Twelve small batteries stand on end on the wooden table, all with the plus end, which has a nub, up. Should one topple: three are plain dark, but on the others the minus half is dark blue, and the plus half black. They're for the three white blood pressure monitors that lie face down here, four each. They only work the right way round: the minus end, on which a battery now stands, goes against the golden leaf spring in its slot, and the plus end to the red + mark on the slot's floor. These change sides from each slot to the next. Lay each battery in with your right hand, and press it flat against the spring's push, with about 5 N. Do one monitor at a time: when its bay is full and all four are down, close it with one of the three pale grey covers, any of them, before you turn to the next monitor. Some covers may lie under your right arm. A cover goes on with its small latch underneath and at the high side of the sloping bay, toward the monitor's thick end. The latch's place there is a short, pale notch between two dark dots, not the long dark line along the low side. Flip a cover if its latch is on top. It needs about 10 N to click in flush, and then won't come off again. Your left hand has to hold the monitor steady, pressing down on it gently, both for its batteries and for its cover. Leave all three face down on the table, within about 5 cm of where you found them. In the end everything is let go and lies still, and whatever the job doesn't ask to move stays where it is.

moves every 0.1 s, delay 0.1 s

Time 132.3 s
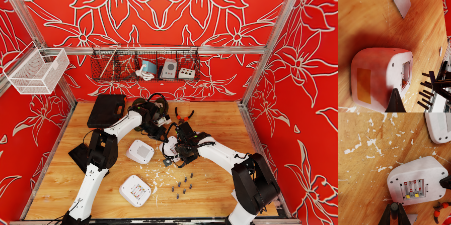C548 R510701357479594528449465579009 L496703380567571478554433449000

R498499525516494482491 L493523499498499506500
R498499524516494483491 L493523499498499506500
R496499521515494485491 L493523499498499506500
R495499520513496490491 L493523499498499507500
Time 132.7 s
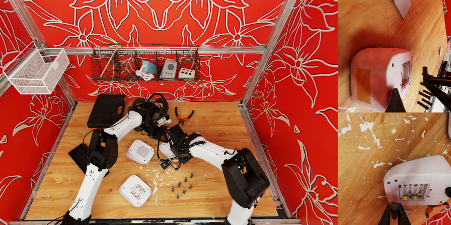C548 R510705360494594534438470573009 L496703380567571477554433449000

R496497520511498495491 L493523499498499507500
R495496519510499498491 L493523499498499507500
R494498516508498498491 L493523500498499507500
R494500514507498499491 L493522500498499507500
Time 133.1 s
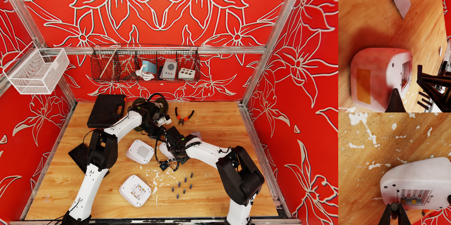C548 R509707363498593538436470570009 L496703380567571477554433449000

R494501513507498499491 L493522500498499506500
R494500512506498499491 L493522500498499506500
R495498510506498499491 L493523500498499506500
R497497509506499498491 L493522500498499506500
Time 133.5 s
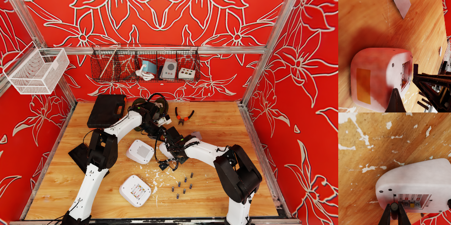C548 R508709364497592539436469570009 L496703380567571477554433449000

R497495509506499498491 L493522500498499506500
R497496508505499498491 L493523500498499506500
R497496508505498498491 L493523500498499506500
R497496507504498499491 L493523500498499506500
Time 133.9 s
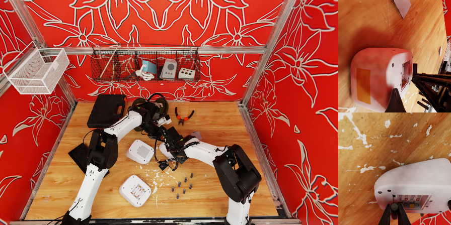C548 R508709364498592540435468569009 L496703380567571477554433449000

R498496506504499500491 L493522500498499507500
R498496504 L493523500498499507500
R499497502 L493522500498499506500
L493522500498499506500
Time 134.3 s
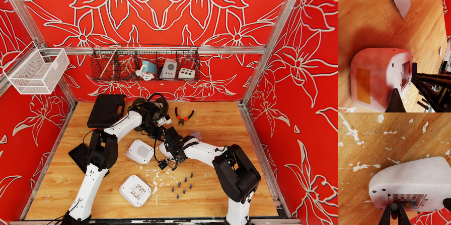C548 R508709366498590543434467568009 L496703380567571477554433449000

L493522500498499506500
L493522500498499506500
R499501501 L493522500498499506500
R498504502502500500491 L493522500498499506500
R498504503 L493522500498499506500
R498506502 L493523500498499506500
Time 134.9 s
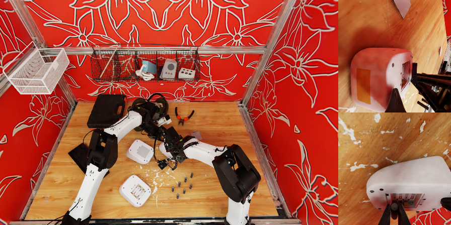C548 R507708367498590545434465567009 L496703380567571477554433449000

R500510500 L493523500498499506500
R501511499 L493523500498499506500
R501510498 L493522500498499506500
R502508497 L493522500498499507500
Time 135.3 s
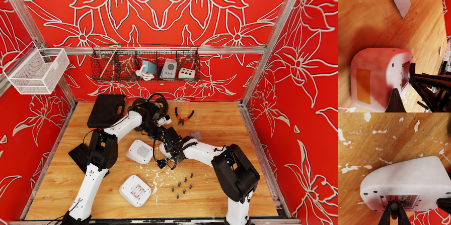C548 R506709368497589546435464566009 L496703380567571477554433449000

R502507497 L493523499498499507500
R502507497 L493522500498499506500
R502507497 L493522500498499506500
R502506497 L493522500498499506500
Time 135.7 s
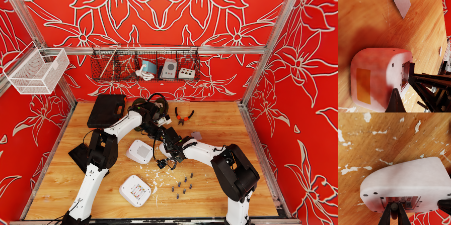C548 R506709368497589546434464566009 L496703380567571477554433449000

R502504498 L493522500498499506500
R501502499 L493523500498499506500
L493522500498499506500
L493522500498499506500
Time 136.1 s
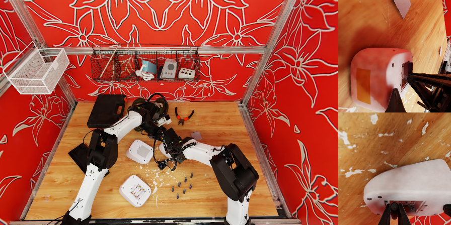C548 R507710367498589545434465567009 L496703380567571477554433449000

L493523500498499506500
R500500500500500501514 L493523500498499506500
R500500500500500501512 L493523500498499506500
R500500500500500500510 L493523500498499507500
L493523500498499507500
L493523500498499506500
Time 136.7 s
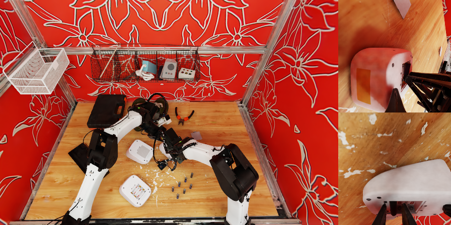C548 R507711367498589545434465566020 L496703380567571477554433449000

L493522500498499506500
R507493502499499503500 L493522500498499506500
R513487504499498505500 L493523500498499507500
R516486507498498506500 L493523500498499506500
R516485508498498506500 L493522500498499506500
R511486507498497506500 L493522500498499506500
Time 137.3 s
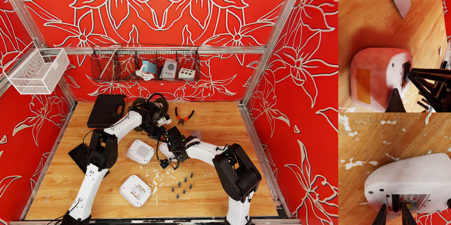C548 R510710369496590544435464567020 L496703380567571477554433449000

R503486503499496505500 L493523500498499506500
R498488503500497505479 L493522500498499506500
R495490503500498504479 L493522500498499506500
R495491504501498503493 L493523500498499507500
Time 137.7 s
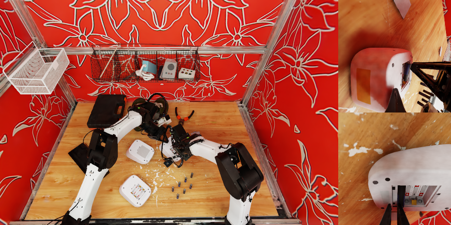C548 R513710369494591541434465567003 L496703380567571477554433449000

R495493505501499503500 L493523500498499506500
R495495506500499502500 L493522500498499506500
R495495507 L493522500498499506500
R496495506 L493522500498499506500
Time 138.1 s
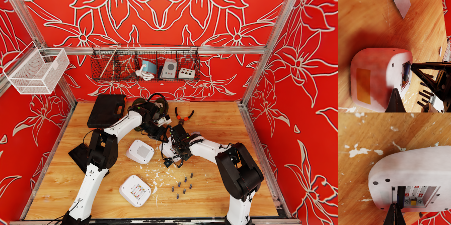C548 R512710369493591541434465567000 L496703380567571477554433449000

R496495505 L493522500498499506500
R497494504 L493522500498499506500
R497494504 L493522500498499506500
R497494504 L493522500498499506500
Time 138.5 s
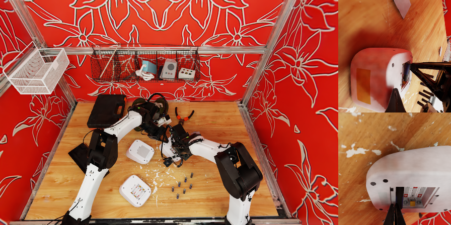C548 R512710370493591541434466566000 L496703380567571477554433449000

R497495504 L493522500498499506500
R499497503 L493522500498499506500
R500499502 L493522500498499506500
L493522500498499506500
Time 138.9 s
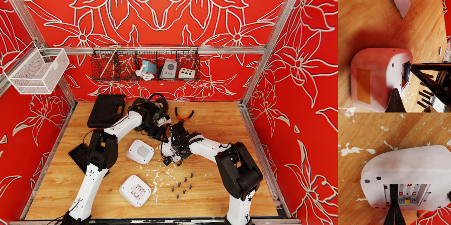C548 R511709371491591541434464566000 L496703380567571477554433449000

L493522500498499506500
L493522500498499506500
R501503501 L493522500498499506500
R501504503 L493522500498499506500
R500512499497500499500 L493523500498499506500
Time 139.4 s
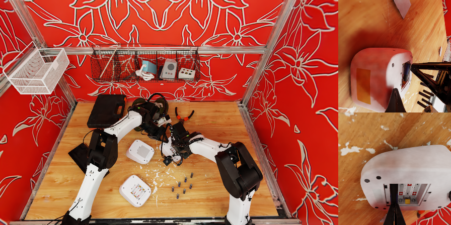C548 R511709371491591541434464566000 L496703380567571477554433449000

R499516496495500499500 L493522500498499506500
R499519493494499499500 L493522500498499506500
R499522491494499499500 L493523500498499506500
R499525488493499500500 L493523500498499506500
